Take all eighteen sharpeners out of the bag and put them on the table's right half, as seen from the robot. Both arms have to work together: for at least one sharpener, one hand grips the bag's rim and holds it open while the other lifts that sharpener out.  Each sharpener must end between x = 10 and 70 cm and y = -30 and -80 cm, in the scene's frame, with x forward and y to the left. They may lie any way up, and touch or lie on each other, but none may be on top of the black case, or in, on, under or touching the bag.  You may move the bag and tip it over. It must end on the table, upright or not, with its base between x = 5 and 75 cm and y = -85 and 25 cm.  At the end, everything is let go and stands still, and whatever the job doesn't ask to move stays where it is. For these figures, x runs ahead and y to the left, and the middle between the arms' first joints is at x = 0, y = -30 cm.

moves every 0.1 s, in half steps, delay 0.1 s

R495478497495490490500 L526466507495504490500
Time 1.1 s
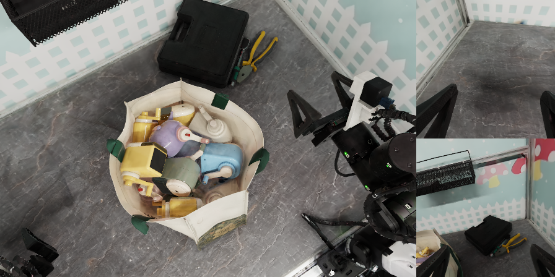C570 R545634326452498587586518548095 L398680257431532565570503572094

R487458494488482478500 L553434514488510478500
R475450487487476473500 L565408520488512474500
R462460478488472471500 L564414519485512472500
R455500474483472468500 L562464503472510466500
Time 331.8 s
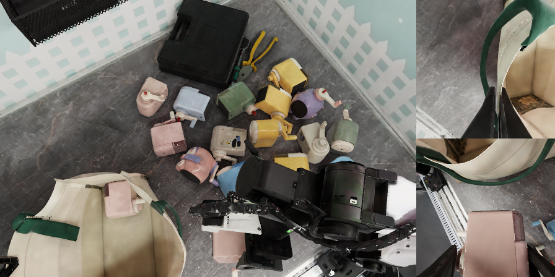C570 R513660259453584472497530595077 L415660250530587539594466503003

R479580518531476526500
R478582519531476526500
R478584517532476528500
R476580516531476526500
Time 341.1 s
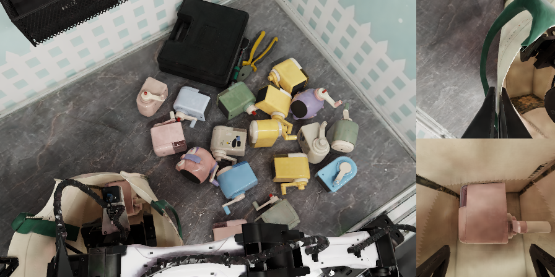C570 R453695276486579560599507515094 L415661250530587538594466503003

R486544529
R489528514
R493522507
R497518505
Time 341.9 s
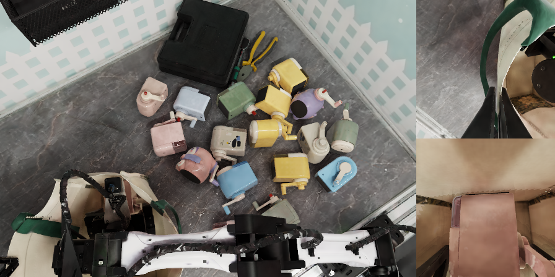C570 R451700281485578560599507515090 L415661250530587538594466503003

R504516505500498496488
R504514505499498497488
R502510504499500497488
R503510502499500497494
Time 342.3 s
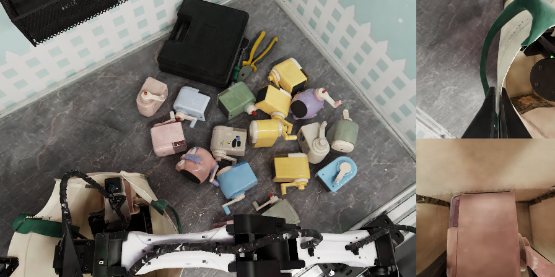C570 R451701281485578561599507516078 L415661250530587538594466503003

R503508502497500498494
R502496497497500498494
R504482490497500498504
R503456481499500502500
R504430472498500506500
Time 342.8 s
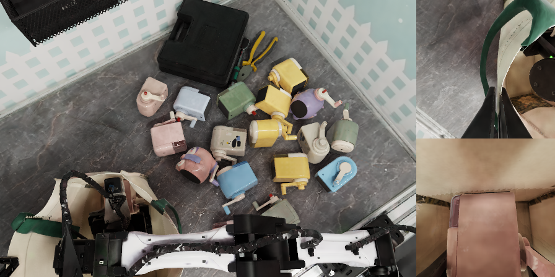C570 R451701281486578561599506516078 L415661250530587538594466503003

R500406462500500512500
R495384459500500519500
R488386459501500522500
R486394465499500523500
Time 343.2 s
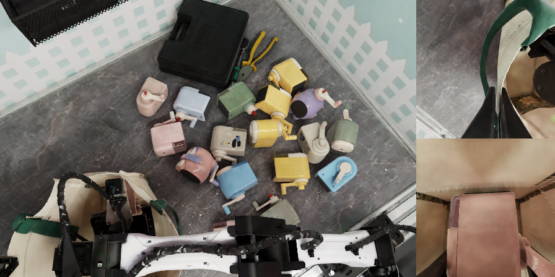C570 R454699279488579561599502516078 L415661250530587538594467503003

R486402477499502523500
R487406487499502523500
R486410489501502522500
R486410489501502522500
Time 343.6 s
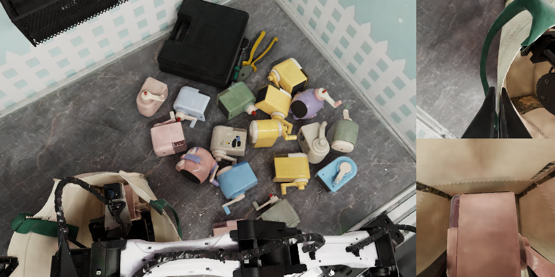C570 R454697277488579560599503516078 L415661250530587538594467503003

R486418489501502522500
R488436490501500517500
R493466493502500508500
R497494498
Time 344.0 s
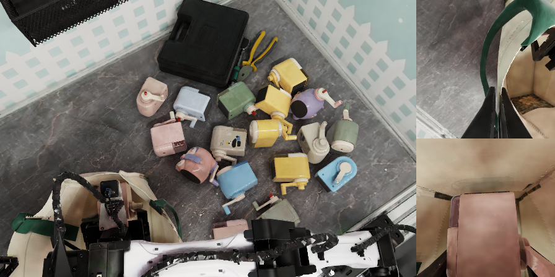C570 R452686275480578560598513515078 L415661250530587538594467503003

R502512504
R504520505503500495500
R502522504
R502522504
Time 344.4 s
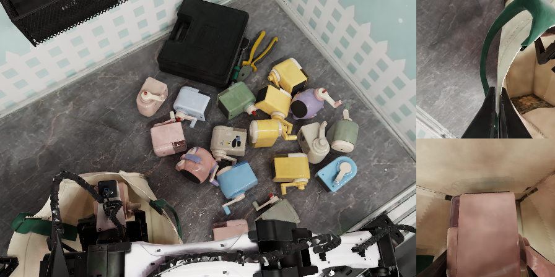C570 R451683275479577560598514515078 L415661250530587538594467503003

R503522502
R503520502
R499514502
R499512502
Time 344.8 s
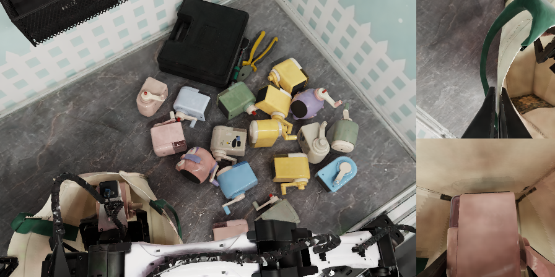C570 R452685275481577561598513515078 L415661250530587538594467503003

R497508501
R499508502
R499508502
R502506501
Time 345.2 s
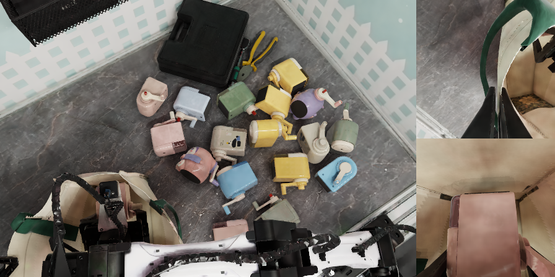C570 R452685275480577561598513515078 L415661250530587538594467503003

hold
hold
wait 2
R505458473508496505500
R511418445517490511500
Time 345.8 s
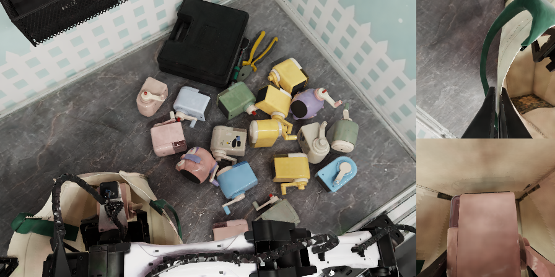C570 R452686275481577561598512516078 L415661250530587538594467503003

R520376427521486516500
R527336420522484521500
R521348452517492522500
R536340477515498521500
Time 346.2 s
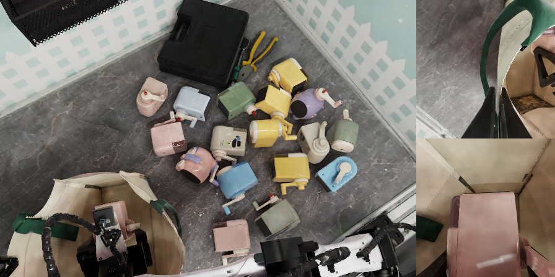C570 R454674262471569566595513528078 L415661250530587538594467503003

R545342488514498519500
R568334498511500516500
R557356500508500517500
R569350499505500518500
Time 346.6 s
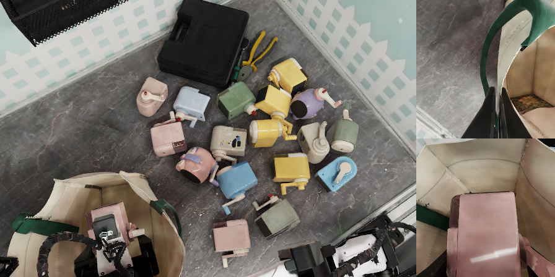C570 R459657261467564570594516530078 L415661250530587538594467503003

R593372514502504511500
R618386527501508506500
R626410537498510503500
R617432539495512504500
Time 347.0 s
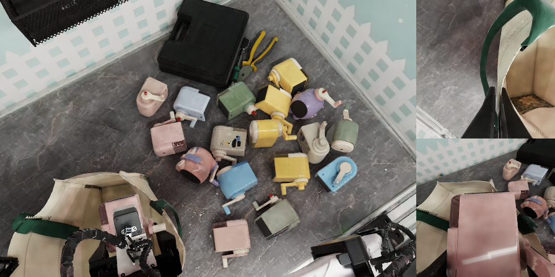C570 R473643263467562571594517529078 L415661250530587538594466503003

R608456540493512503500
R577474528493510503500
R575486531492512502500
R577494535489514502500
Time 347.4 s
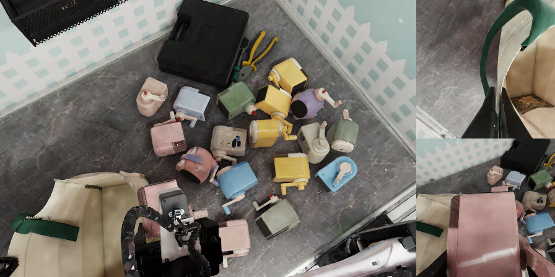C570 R485639267470563572595515526078 L415661250530587538594466503003

R590500540487514501500
R573492530485512505500
R570494528484512506500
R571504526484512506500
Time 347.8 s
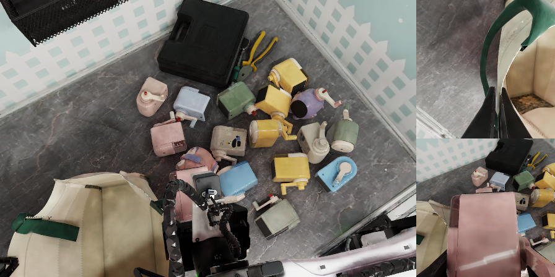C570 R496641273477565573597513520078 L415661250530587538594466503003

R584518532485514502500
R567510526485512505500
R562508525484512506500
R564516526484512506500
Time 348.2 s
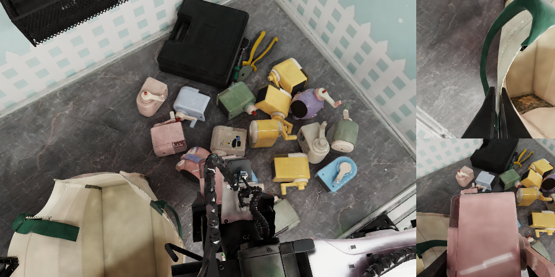C570 R507644279483567572599511514078 L415661250530587538594466503003

R578526530483512504500
R562516522485510505500
R558514520485508505500
R559520523485508502500
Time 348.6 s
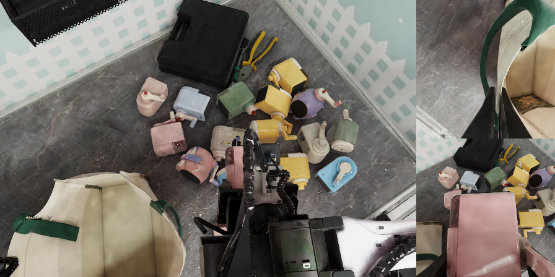C570 R518648285488570570599510506078 L415661250530587538594466503003

R573532530484510499500
R558522520487508501500
R553522517486506503500
R554528520486508503500
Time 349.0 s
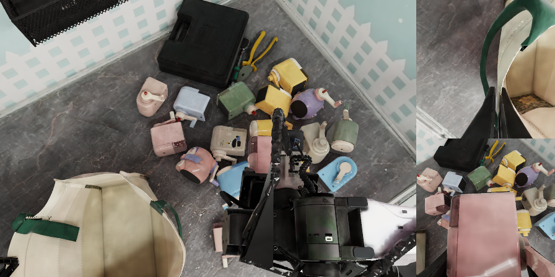C570 R528652290495573568600508499078 L415661250530587538594466503003

R567538528486510500500
R552528519487508501500
R544530516486506503500
R543540518486508500500
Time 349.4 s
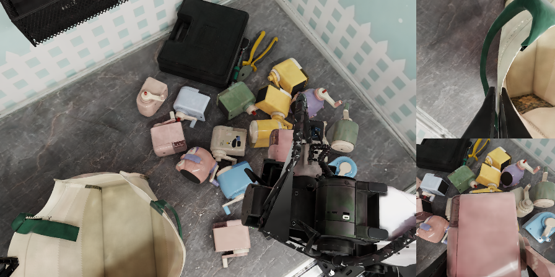C570 R538658296502575566600505492078 L415661250530587538594466503003

R554552523484512499500
R541538514487508501500
R523546505488506504500
R512558503488508504500
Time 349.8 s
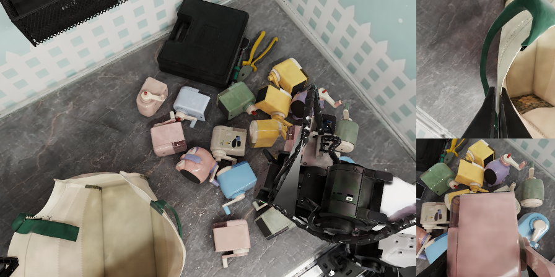C570 R548666300511578562599500483078 L415661250530587538594466503003

R512572503486512503500
R506552502490510505500
R494544498493504507500
R486538496495500511500
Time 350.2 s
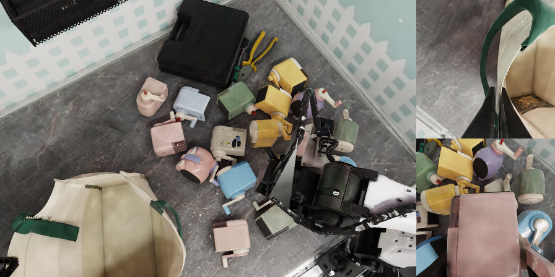C570 R551675301516580558598496479078 L415661250530587538594466503003

R489542495494500510500
R490538494495500508500
R489530495495500508500
R489520495495500508500
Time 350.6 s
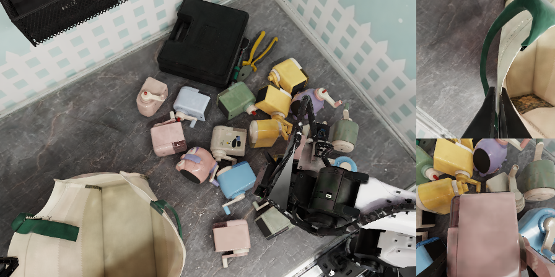C570 R551681301515580558598497479078 L415661250530587538594466503003

R490516494495500508500
R492518495495500508500
R494522494494500506500
R495522492494500506500
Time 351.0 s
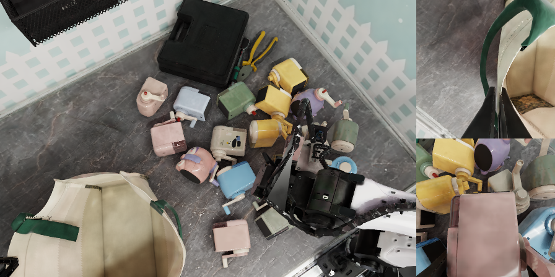C570 R550684302514580559598498479078 L415661250530587538594466503003

R493518493494500506500
R493512493494502506500
R493510493494502506500
R495508492494500506517
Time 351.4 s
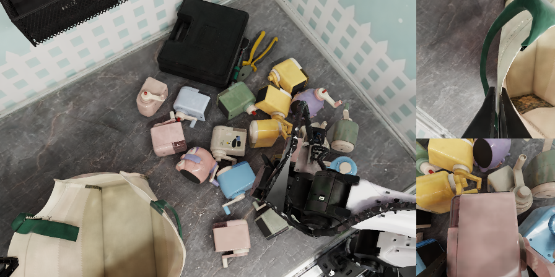C570 R550686302515580559598498479078 L415661250530587538594466503003

R495506492496500507517
R496504491494500506511
R496504491494502506500
R498504492494502506500
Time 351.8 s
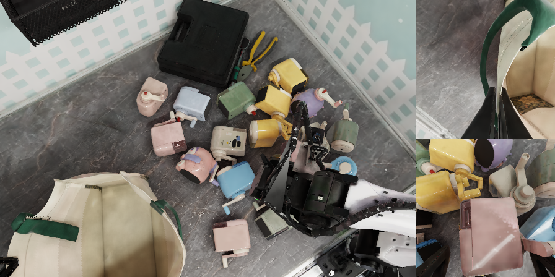C570 R549686302514580559598498479094 L415661250530587538594466503003

R498504492494502506500
R498504492494500506500
R498502492494500506500
R499502494
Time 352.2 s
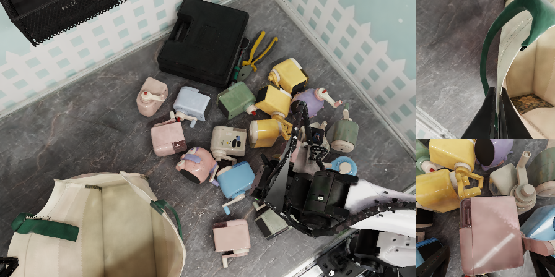C570 R549687301513580558598499479094 L415661250530587538594466503003

R500502496
hold
hold
hold
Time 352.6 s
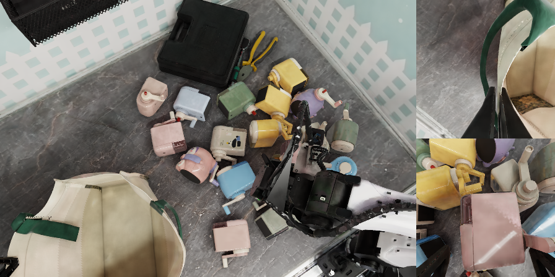C570 R549687301512582557598501479094 L415661250530587538594466503003

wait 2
R500478486 L499500497499500516498
R496456469 L498500496497500531498
R491430461 L496498495497498531540
R486412463 L498494496498500522540
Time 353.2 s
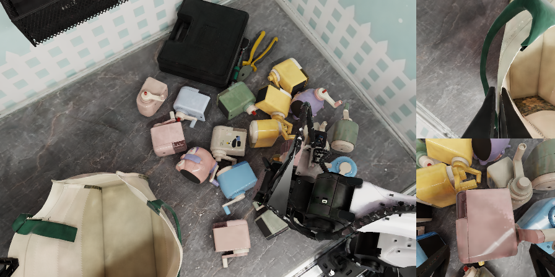C570 R548683297511582556598501480094 L416661249523590537597474503016

R493390481 L487456483500498512534
R501376498503504495500 L475416472504498509509
R502362511503504492500 L475392468514498516500
R506362516502502489500 L479394463520500520500
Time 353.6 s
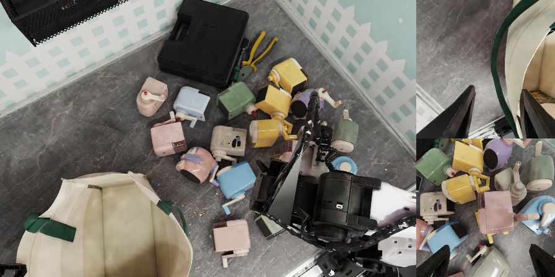C570 R544667295508582556598506479094 L414656247519591536597478505050

R514412511501500484500 L496428465520502517500
R520458506502498482500 L502442478520504517500
R522492499500496481500 L501450491522506518500
R512494503502496485500 L499460497519504515500
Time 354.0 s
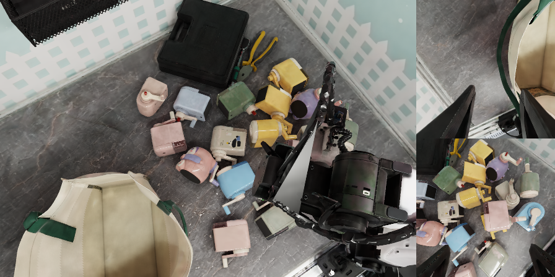C570 R544654296509583556597505476094 L412646241512590541599484505050

R504494505502496489500 L497466498519504515500
R501494506504496490500 L494466501521504516500
R498492506503496495500 L495466504522504514500
R497490505 L496468510520504513500
